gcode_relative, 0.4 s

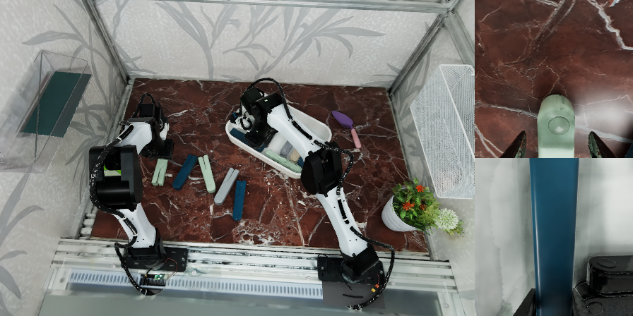R 419 6 50, 7 12 -99, 87 -50 0, 25. L 354 340 34, 18 1 -98, -3 -100 -1, 54. Camera -134 45 950, 47 2 -88, 6 -100 1

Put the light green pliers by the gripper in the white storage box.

T1 G91 G1 X-2.6 Y-5.6 Z-8.6 A0.0 B0.2 C-0.1 S14.2
T2 G91 G1 X-1.0 Y0.2 Z0.1 A0.1 B0.5 C0.0 S18.7
